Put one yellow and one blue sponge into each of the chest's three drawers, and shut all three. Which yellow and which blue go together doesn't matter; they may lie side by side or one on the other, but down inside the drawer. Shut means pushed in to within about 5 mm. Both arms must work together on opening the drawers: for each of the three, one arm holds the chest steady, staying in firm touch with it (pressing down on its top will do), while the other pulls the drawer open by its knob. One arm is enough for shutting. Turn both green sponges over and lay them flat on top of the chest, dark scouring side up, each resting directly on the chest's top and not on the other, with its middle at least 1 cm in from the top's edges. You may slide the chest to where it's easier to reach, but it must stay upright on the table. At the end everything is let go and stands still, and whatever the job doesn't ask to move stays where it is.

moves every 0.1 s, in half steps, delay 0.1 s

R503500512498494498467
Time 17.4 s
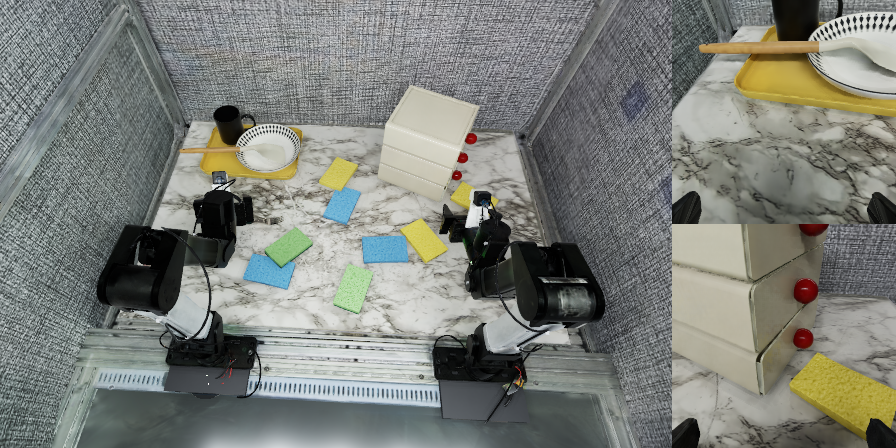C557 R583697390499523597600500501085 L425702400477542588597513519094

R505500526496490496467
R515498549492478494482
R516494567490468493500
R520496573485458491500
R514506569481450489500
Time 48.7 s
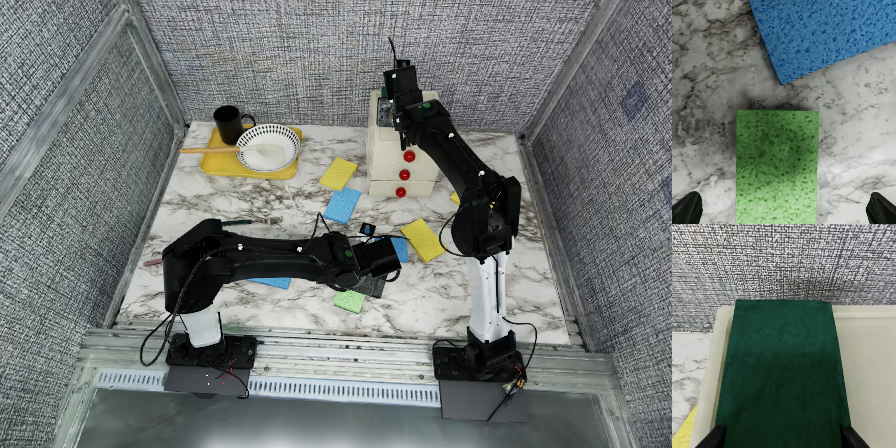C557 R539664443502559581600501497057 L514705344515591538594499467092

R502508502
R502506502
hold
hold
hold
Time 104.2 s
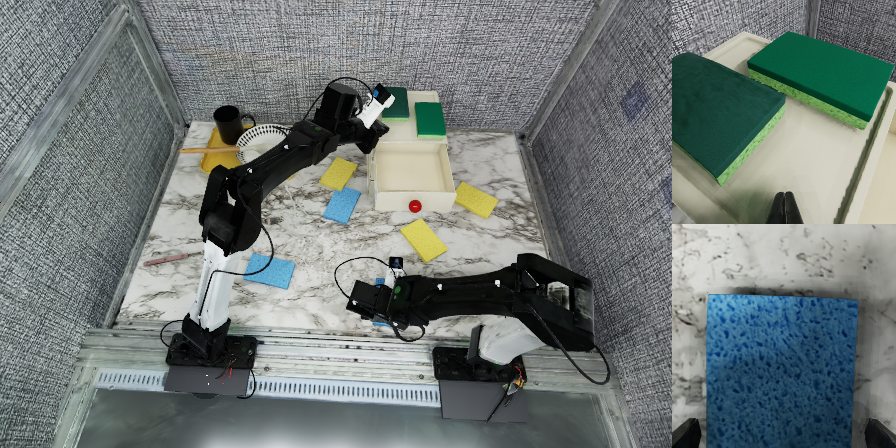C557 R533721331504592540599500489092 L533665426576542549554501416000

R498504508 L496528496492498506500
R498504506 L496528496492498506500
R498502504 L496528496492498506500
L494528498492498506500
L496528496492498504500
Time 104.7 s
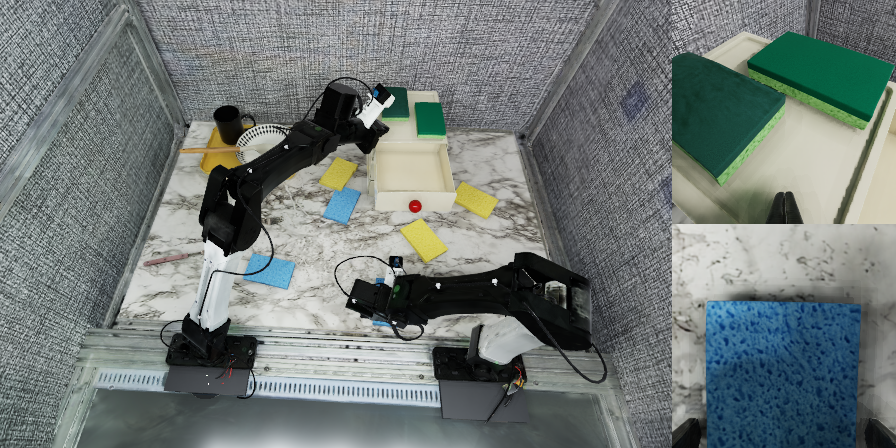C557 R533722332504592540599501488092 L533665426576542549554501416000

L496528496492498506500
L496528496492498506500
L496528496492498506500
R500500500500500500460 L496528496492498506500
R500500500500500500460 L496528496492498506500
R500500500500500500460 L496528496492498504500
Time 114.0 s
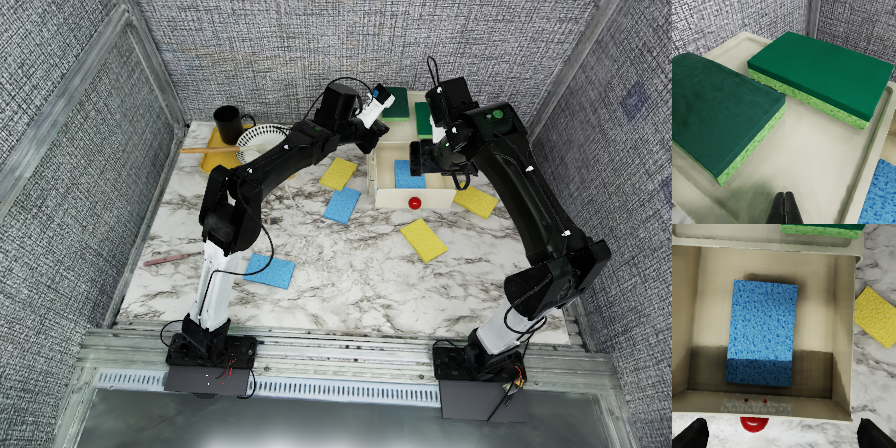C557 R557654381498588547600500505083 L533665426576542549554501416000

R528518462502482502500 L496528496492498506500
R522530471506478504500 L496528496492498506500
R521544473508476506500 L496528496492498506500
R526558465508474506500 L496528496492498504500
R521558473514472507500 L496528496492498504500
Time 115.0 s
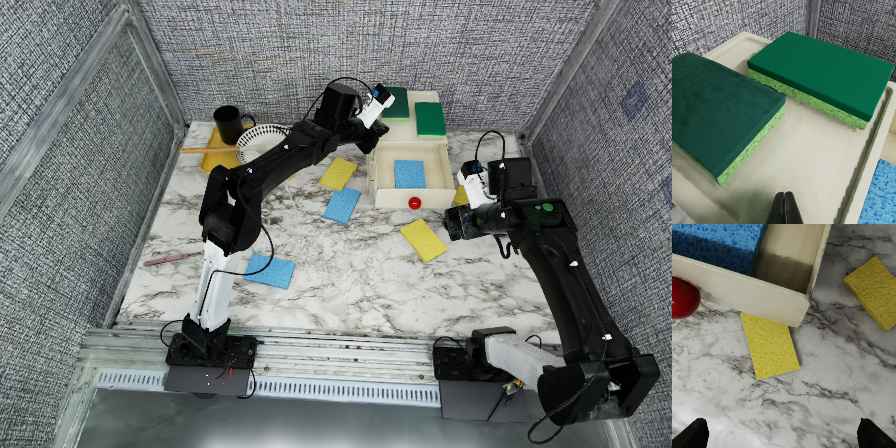C557 R570677363483582554595499530083 L533665426576542549554501416000

R488572531524472507500 L496528496492498506500
R488564533524474507500 L496528496492498506500
R486554533524478507500 L496528496492498504500
R486548531522480505500 L496528496492498506500
R485546525520482505500 L496528496492498506500
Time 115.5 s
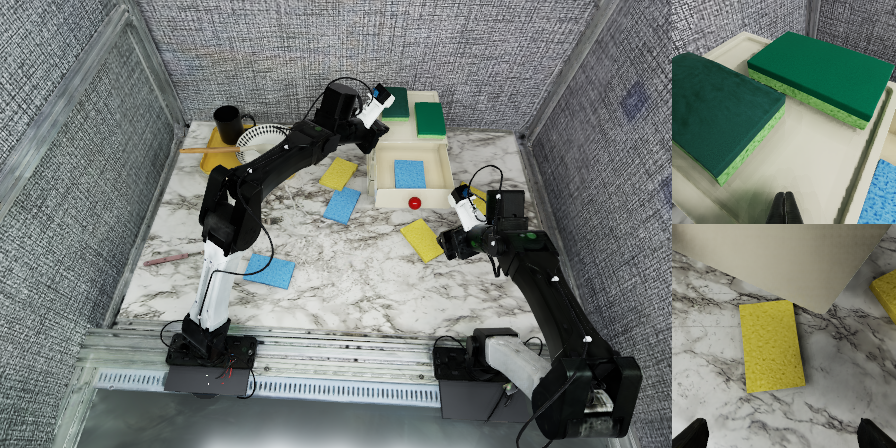C557 R570691364477578558591497540083 L533665426576542549554501416000

R487544521518484505500 L496528496492498506500
R489530519514488505500 L496528496492498506500
R491528515514490505500 L496528496492498506500
R491526515512490505500 L496528496492498506500
R490534509508492506500 L496528496492498504500
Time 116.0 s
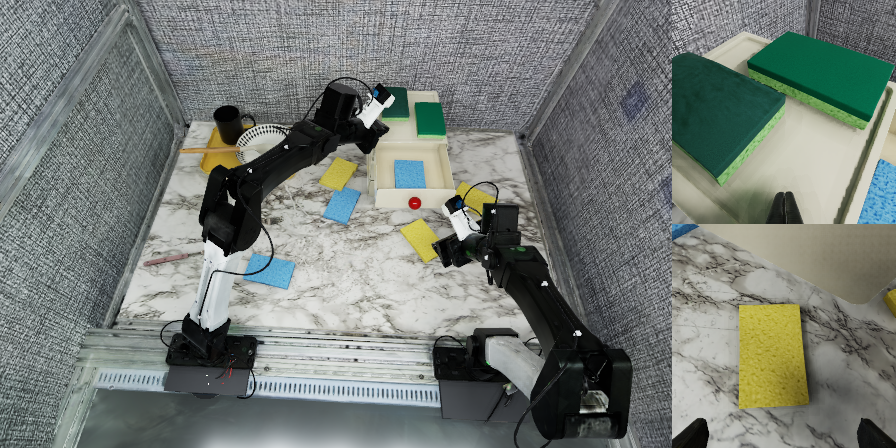C557 R569699365473573563589494546083 L533665426576542549554501416000

R490526507506492506500 L494528498492498506500
R490522507506494506500 L496528496492498506500
R492524504504494506500 L496528496492498504500
R492528500502494506500 L496528496492498506500
R492528500502494506500 L496528496492498506500
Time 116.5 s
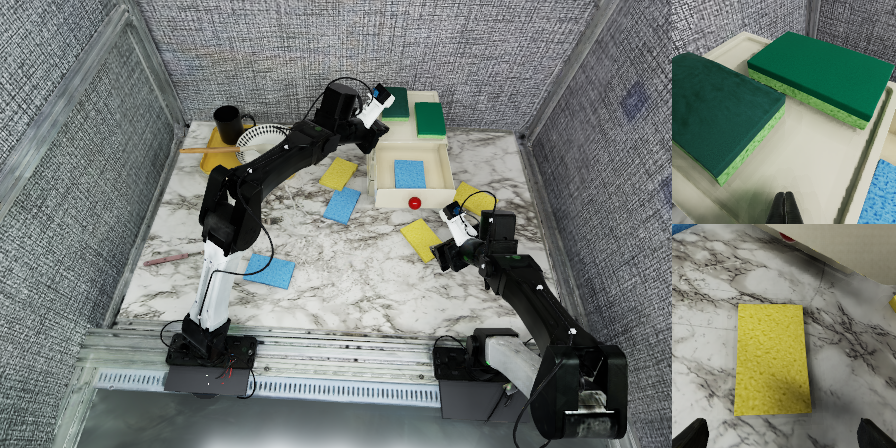C557 R568702366472571565588492547083 L533665426576542549554501416000

R492530498502494506500 L496528496492498506500
R492528498500494504500 L496528496492498506500
R494522500500494504500 L496528496492498506500
R494514502500496506500 L496528496492498504500
R494514500498496506500 L496528496492498504500
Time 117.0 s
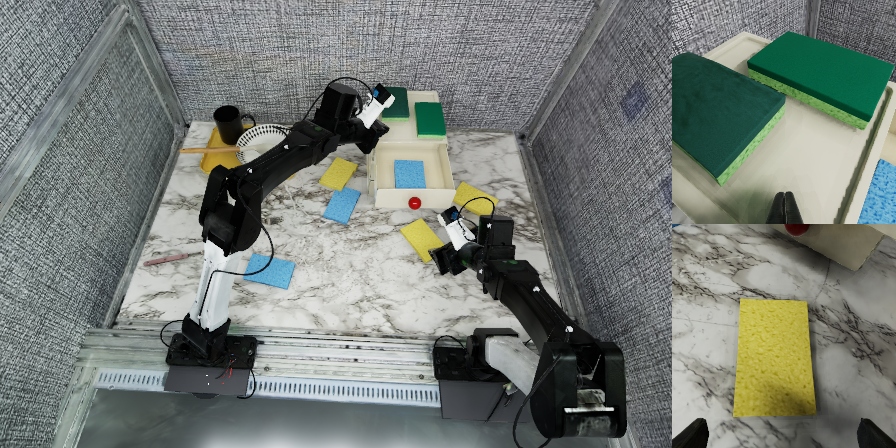C557 R568704366471570566587491548083 L533665426576542549554501416000

R494516498496496506500 L496528496492498506500
R494516496496496506500 L496528496492498506500
R494514496496498504500 L496528496492498506500
R496506498 L496528496492498506500
L496528496492498506500
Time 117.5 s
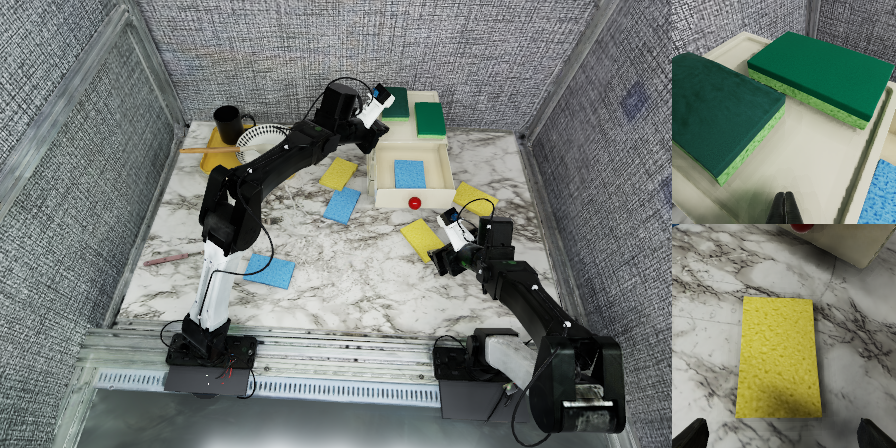C557 R568706365469570564587493549083 L533665426576542549554501416000

L496528496492498506500
L496528496492498504500
L496528496492498504500
L496528496492498506500
L496528496492498506500
R498514508500500500509 L496528496492498506500
R497528514500498500509 L496528496492498506500
R493544520500498500505 L496528496492498506500
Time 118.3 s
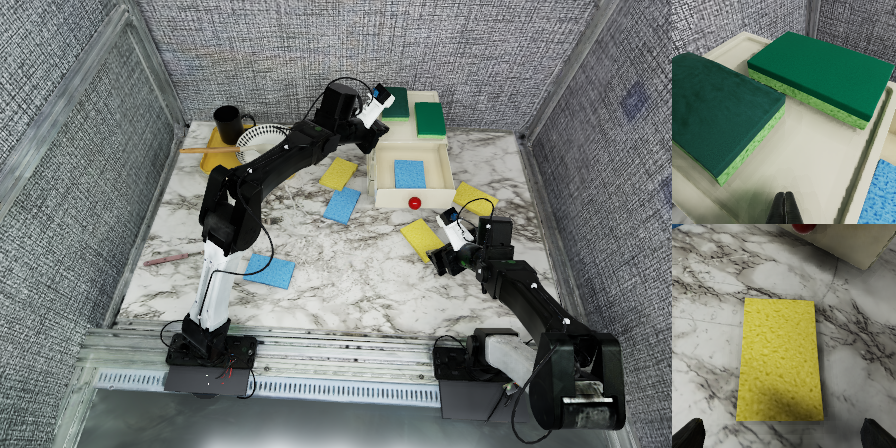C557 R567708366468570564586494550091 L533665426576542549554501416000

R491548520 L496528496492498504500
R491534522506498500500 L496528496492498504500
R489522525510500499500 L496528496492498506500
R491512524510500501500 L496528496492498506500
R493514520508502500500 L496528496492498506500
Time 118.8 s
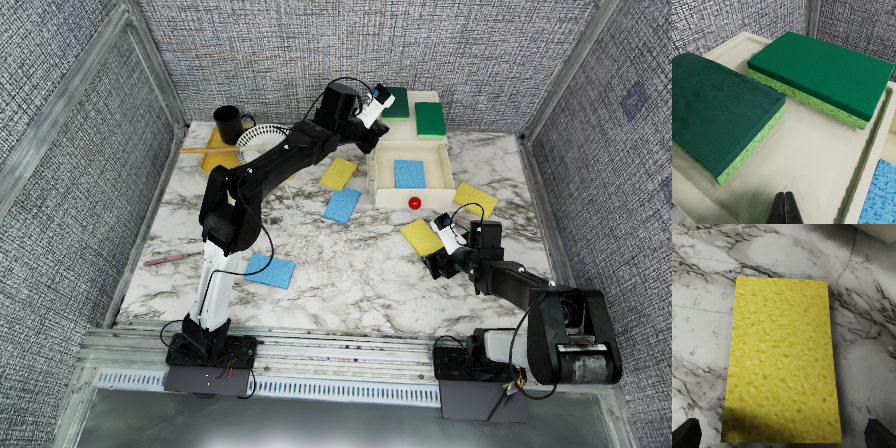C557 R566717369467571562586495551091 L533665426576542549554501416000

R497514516506502500500 L496528496492498504500
R497508510506502500500 L496528496492498506500
R496508508 L496528496492498506500
R496510508 L496528496492498506500
R496516508 L496528496492498504500
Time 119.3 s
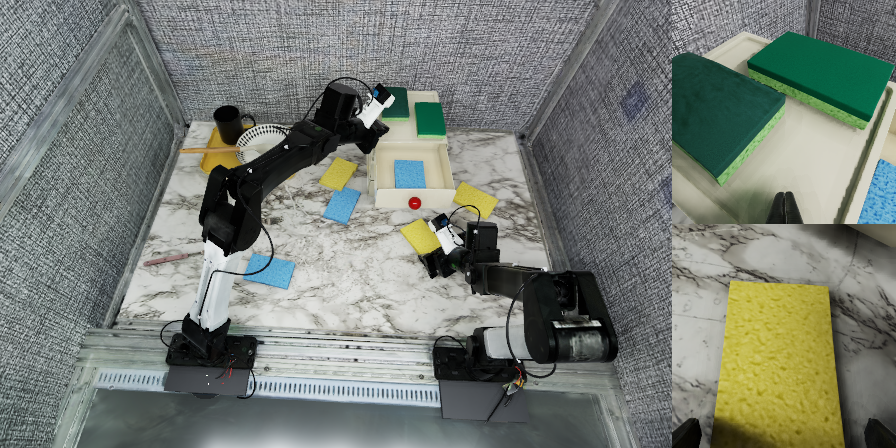C557 R566719370467570564586494551091 L533665426576542549554501416000

R496518506 L496528496492498506500
R498510504 L496528496492498506500
R498504504 L496528496492498504500
L496528496492498504500
L496528496492498506500
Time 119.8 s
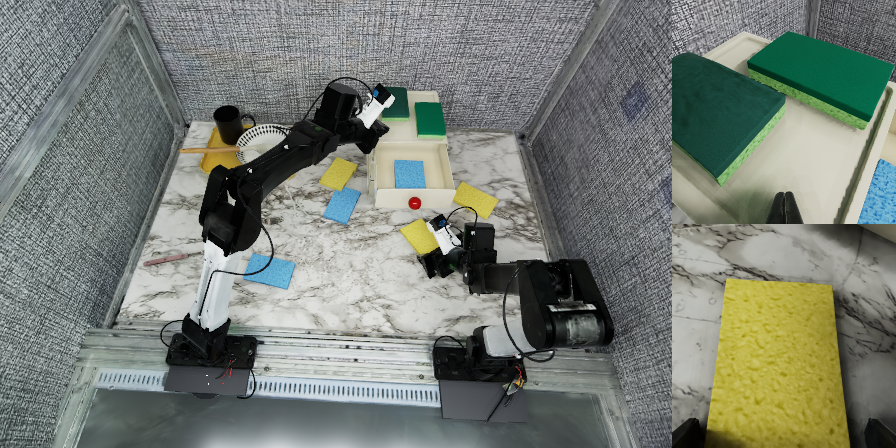C557 R565721371467569564586494551091 L533665426576542549554501416000

R500504498 L498528496492498506500
R500506496 L498528496492498506500
R500506496 L496528496492498504500
R500504498 L496528496492498504500
L496528496492498506500
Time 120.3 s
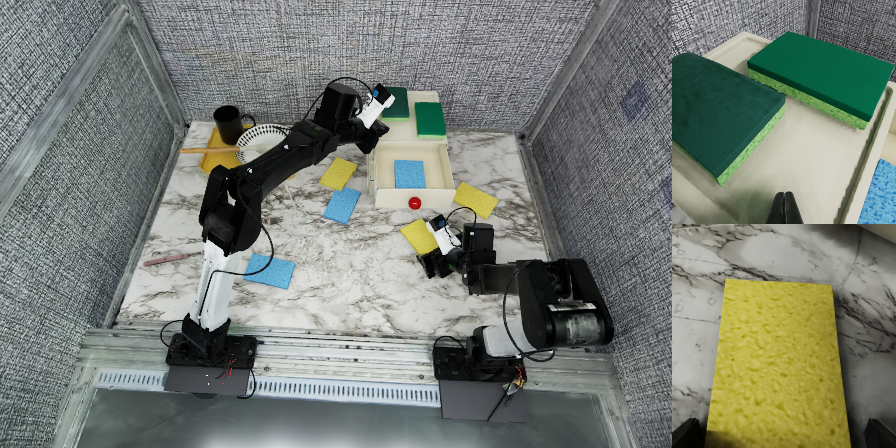C557 R565722371468570564586494550091 L533665426576542549554501416000

L496528496492498506500
L496528496492498504500
L496528496492498504500
L496528496492498506500
R500500500500498500460 L496528496492498506500
R500500500500498500460 L496528496492498506500
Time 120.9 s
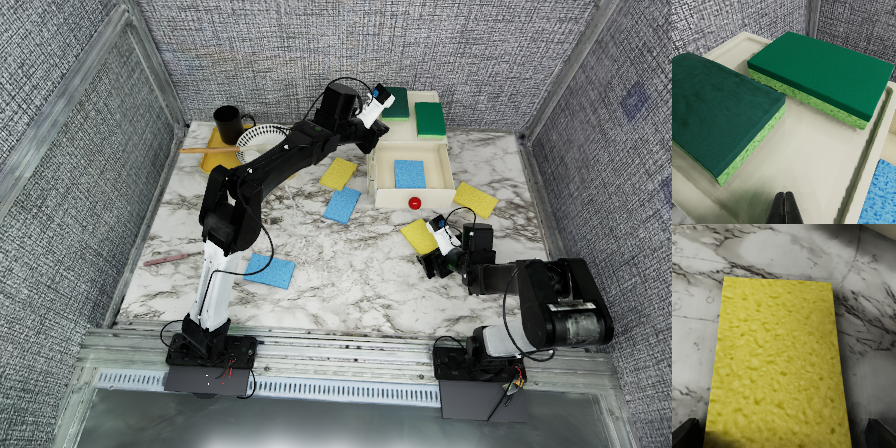C557 R565722371468570564586493550074 L533665426576542549554501416000

R500500500500498500460 L496528496492498506500
R500498500500498500460 L496528496492498506500
R500498500500500500460 L496528496492498506500
R500498500500500500460 L496528496492498504500
R502486496 L496528496492498506500
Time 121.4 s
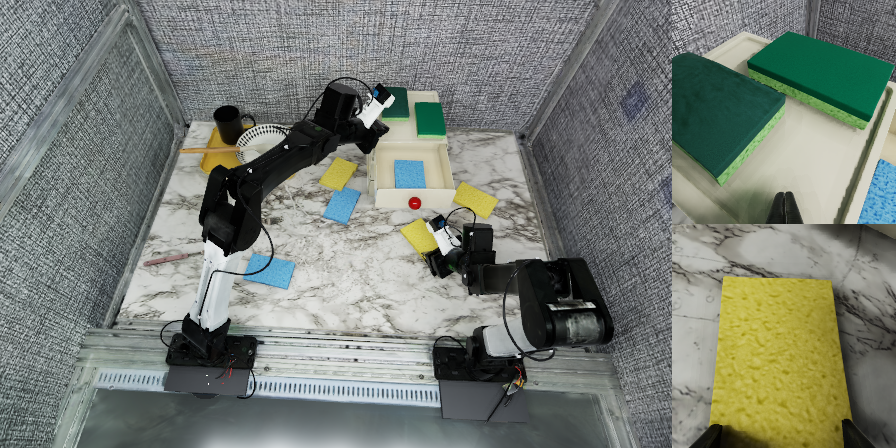C557 R565722371468570564586494550062 L533665426576542549554501416000

R506472494 L496528496492498506500
R513456487500502502490 L496528496492498506500
R519444483498504502490 L496528496492498506500
R535446476494514504490 L496528496492498506500
R544454468488520509490 L496528496492498506500
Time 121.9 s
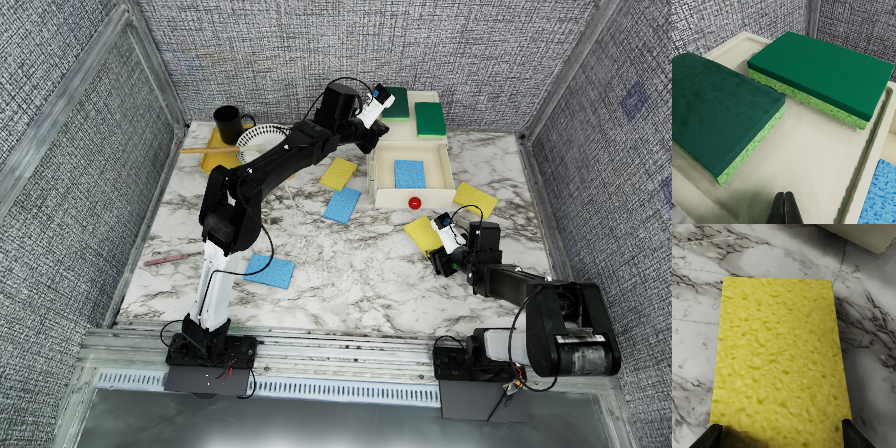C557 R568714370470568567588493547062 L533665426576542549554501416000

R558466453483528513490 L496528496492498506500
R563472447477536517490 L496528496492498506500
R542482456481528515490 L496528496492498506500
R536474458479530517490 L496528496492498506500
R538466458477534521490 L494528498492498506500
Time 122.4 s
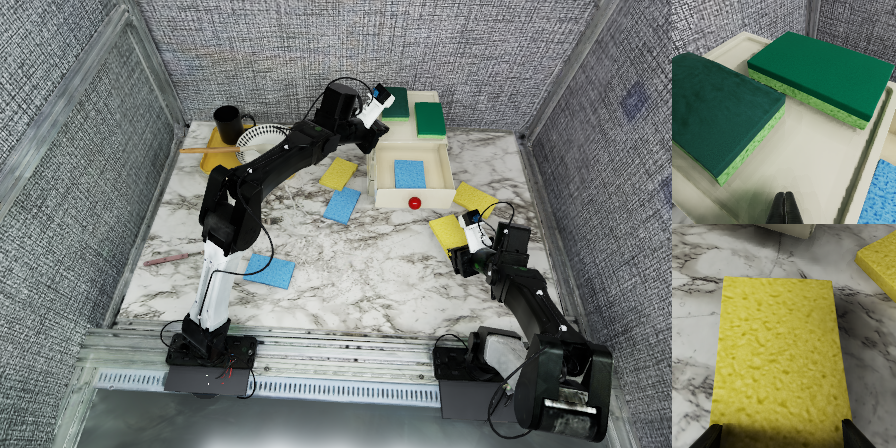C557 R580707362479572566596503527062 L533665426576542549554501416000

R544434466477544521490 L494528498492498504500
R541412472477546521490 L496528496492498504500
R523390483475544517490 L498528496492498506500
R517382489471544516490 L496528496492498506500
R506380500470540510490 L496528496492498506500
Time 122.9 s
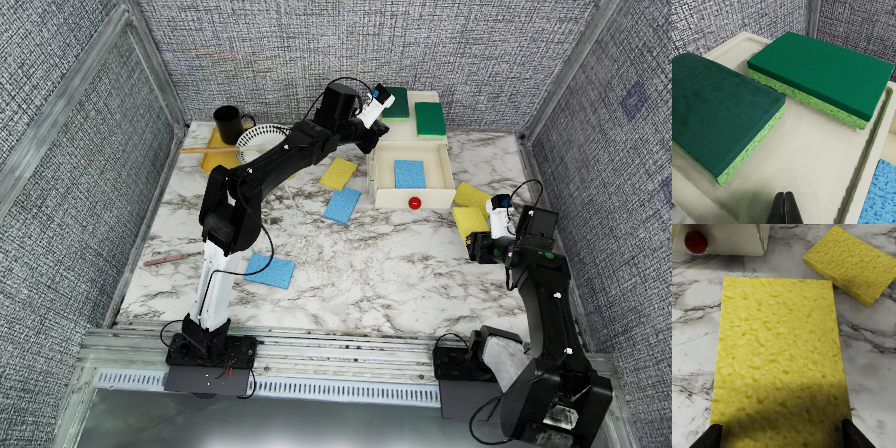C557 R587686363488574566599512504062 L533665426576542549554501416000

R494386504470536508490 L496528496492498506500
R482394509472532501490 L496528496492498504500
R479396511476532497490 L496528496492498506500
R469398518480530493490 L496528496492498506500
R463404522483528491490 L496528496492498506500
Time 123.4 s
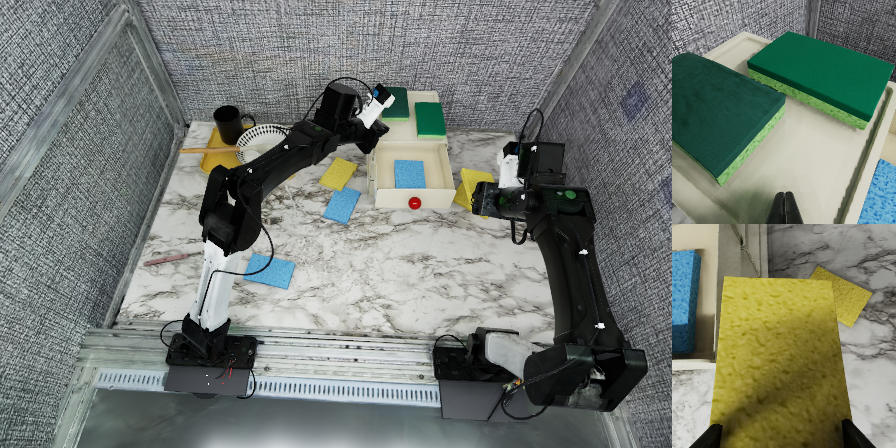C557 R580659372494580560599514491062 L533665426576542549554501416000

R449420529487524489490 L496528496492498504500
R440434531489520487490 L496528496492498504500
R439468527489514487490 L496528496492498506500
R445492525491508486490 L496528496492498506500
R455508518491506486490 L496528496492498506500
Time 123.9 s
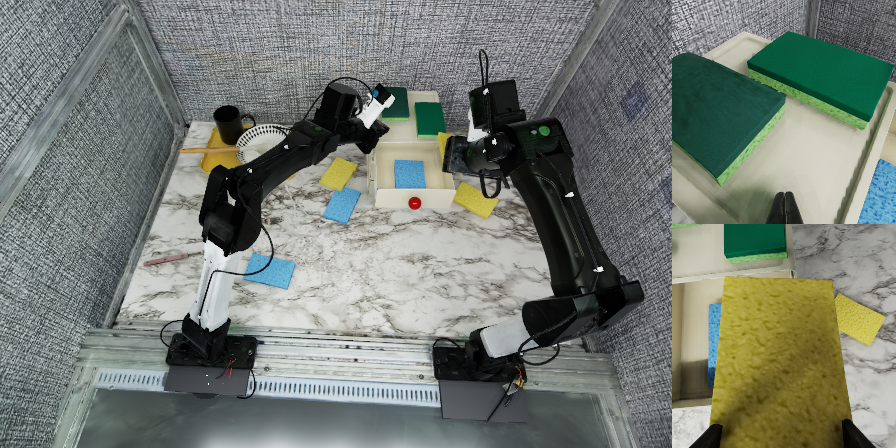C557 R563647382499583556599508490061 L533665426576542549554501416000

R455520520493500488490 L496528496492498506500
R451526525495496490490 L496528496492498506500
R455532522497494490490 L496528496492498506500
R463544528500494492490 L496528496492498506500
R472554530502496494490 L496528496492498504500
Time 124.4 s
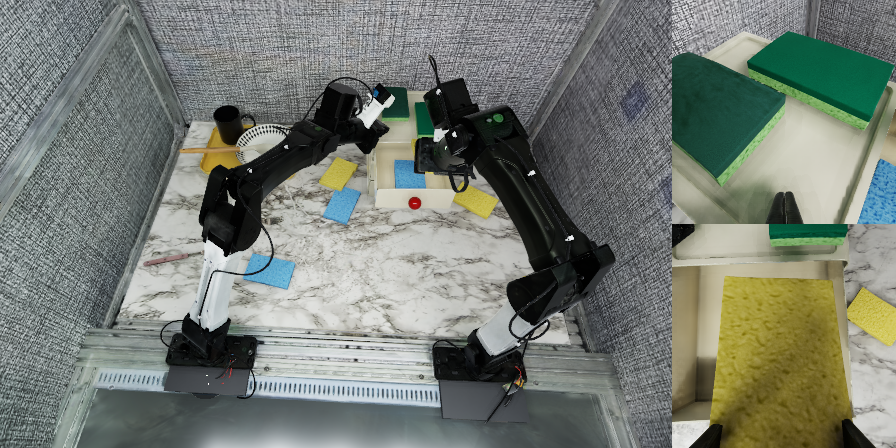C557 R551654386499586551600503496061 L533665426576542549554501416000

R487546523504500494490 L496528496492498506500
R493544522506500496490 L496528496492498506500
R497536522508502496490 L496528496492498506500
R501534522508502498490 L496528496492498506500
R503514516508502498490 L496528496492498506500
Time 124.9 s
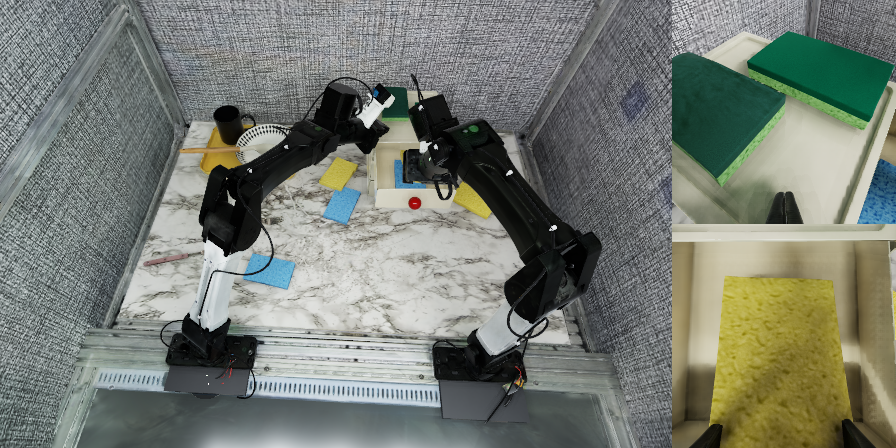C557 R549666388500587549600502497061 L533665426576542549554501416000

R503508516510502497490 L496528496492498504500
R505506514508502498490 L494528498492498506500
R507512510506502498490 L496528496492498506500
R508510508506502496490 L496528496492498506500
R508504508506502496490 L496528496492498506500
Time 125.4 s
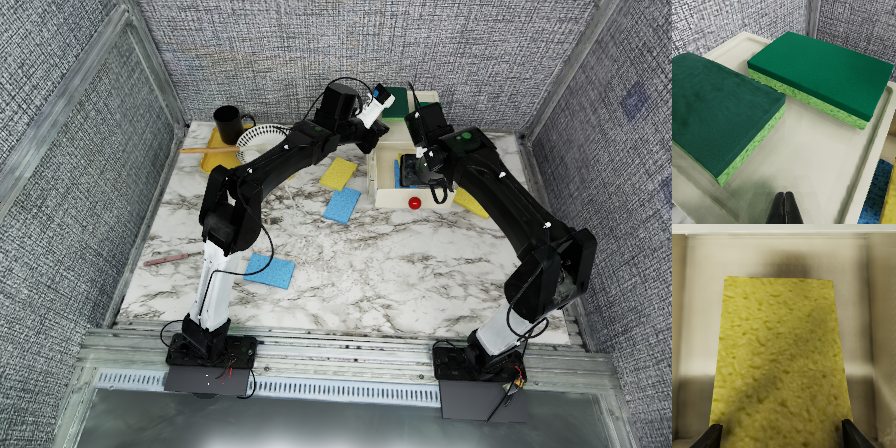C557 R549670390500587550600502497061 L533665426576542549554501416000

R508502508506502496490 L496528496492498504500
R508502508506502498490 L496528496492498504500
R510508505506502496490 L496528496492498506500
R510506503506502496490 L496528496492498506500
R508498504506502496490 L496528496492498504500
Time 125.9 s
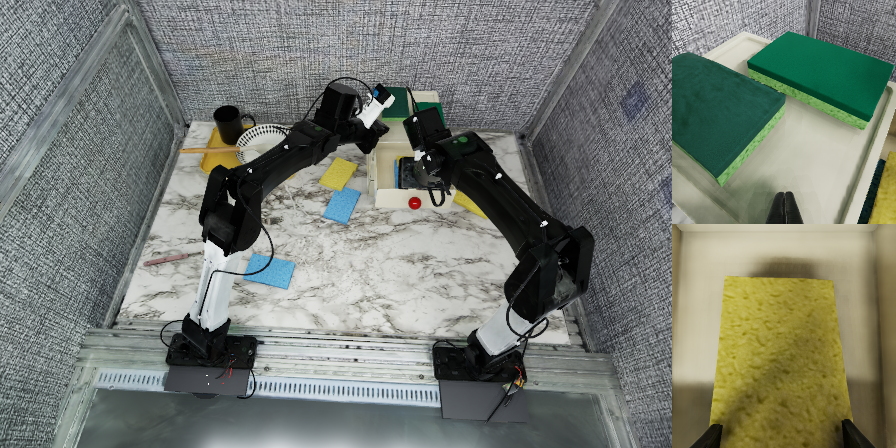C557 R548673391500587550600502497061 L533665426576542549554501416000

R508490504506502498490 L496528496492498506500
R510488503506502498490 L496528496492498506500
R510490501506502496490 L496528496492498504500
R508490502506502496490 L496528496492498504500
R510490499504502496490 L496528496492498506500
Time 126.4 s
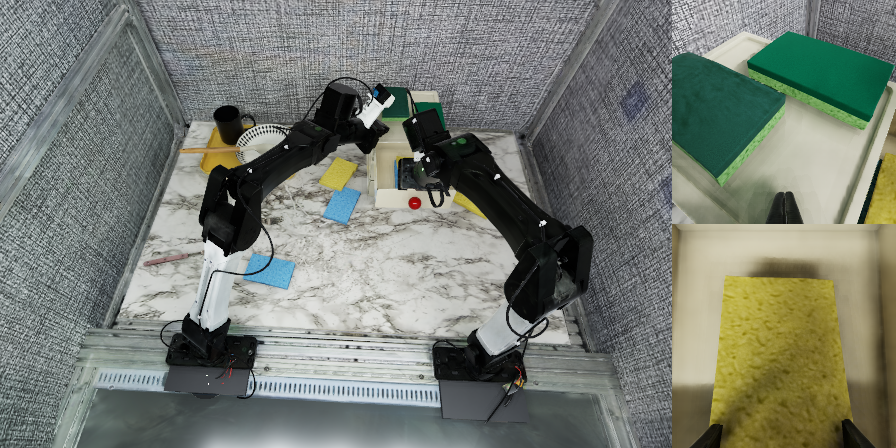C557 R548673391500586551600502497061 L533665426576542549554501416000

R510490499 L496528496492498506500
R506490498 L496528496492498506500
R504492498 L496528496492498504500
R502496498 L496528496492498506500
L496528496492498506500
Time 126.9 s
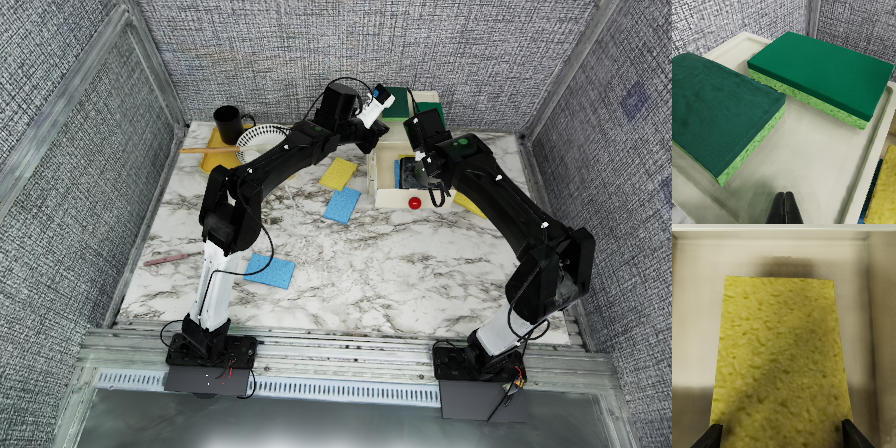C557 R549671391501585552600500497061 L533665426576542549554501416000

L498528496492498506500
L496528496492498504500
R500502498500500500523 L496528496492498504500
R500502498500500500523 L496528496492498506500
R500502500500500500520 L496528496492498506500
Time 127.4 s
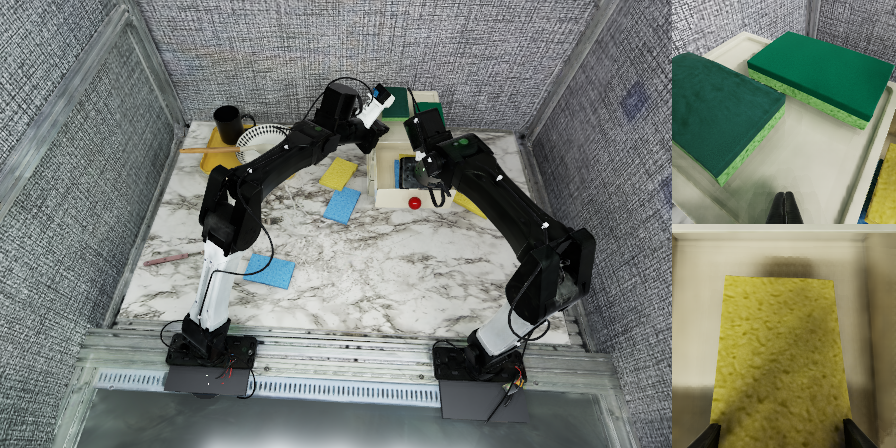C557 R549671391501585552600500497082 L533665426576542549554501416000

L496528496492498506500
L496528496492498506500
L496528496492498504500
R500482496 L496528496492498504500
R500462494 L496528496492498506500
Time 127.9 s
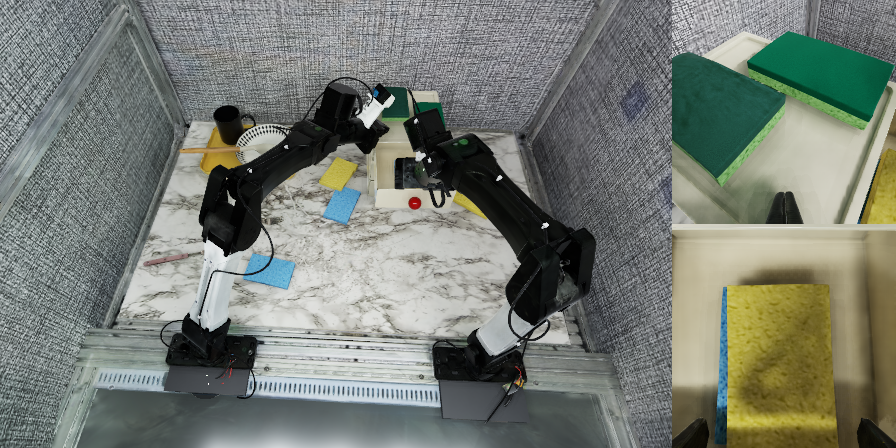C557 R549672391502585552600500497083 L533665426576542549554501416000

R499424486 L498528496492498506500
R499394480 L496528496492498504500
R496404466504502498500 L496528496492498504500
R493438450502504492500 L496528496492498506500
R488486427507508486500 L498528496492498506500
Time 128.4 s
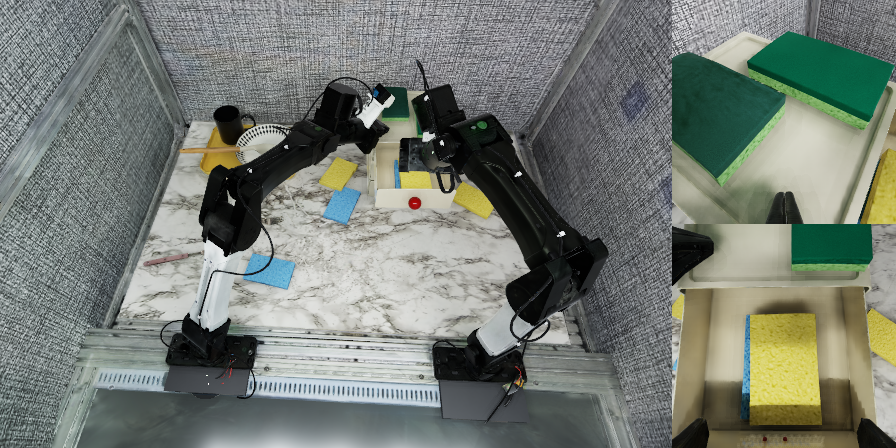C557 R548653389501582558600501497083 L533665426576542549554501416000

R488496417519514485500 L496528496492498504500
R490514416535516488500 L496528496492498504500
R493520434548518493500 L496528496492498506500
R497514472540520498500 L496528496492498506500
R492518498544516504500 L496528496492498504500
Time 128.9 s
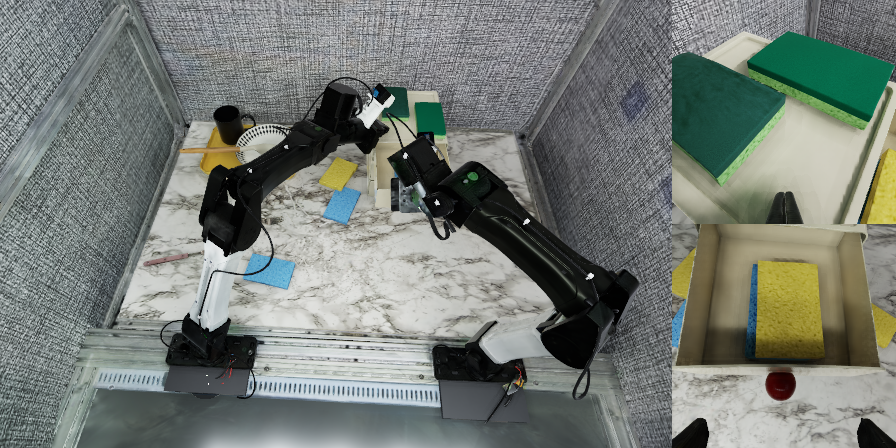C557 R545659369509572568599490497083 L533665426576542549554501416000

R483528513551512509500 L496528496492498506500
R487548511551504509500 L496528496492498506500
R483538517551500513500 L496528496492498504500
R486518531553498517500 L496528496492498506500
R486510533553496517500 L496528496492498506500
